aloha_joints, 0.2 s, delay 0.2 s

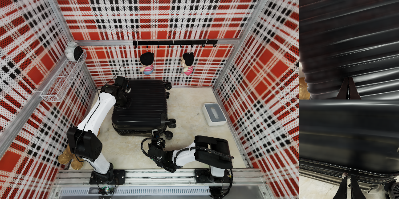R joints 79 107 38 39 63 26, 224 32 103, 95 20 -24, 20 -98 0, 8. L joints -16 94 95 -68 -1 -1, 366 208 231, 36 -7 -93, -25 -97 -2, 0. Camera -121 55 878, 64 0 -77, -1 -100 -1
[-0.271, 1.648, 1.652, -1.192, -0.026, -0.010, 0.00, 1.373, 1.875, 0.672, 0.685, 1.102, 0.458, 0.09]

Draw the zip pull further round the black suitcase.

[-0.271, 1.677, 1.626, -1.262, -0.014, -0.021, 0.00, 1.373, 1.932, 0.748, 0.624, 1.162, 0.491, 0.00]
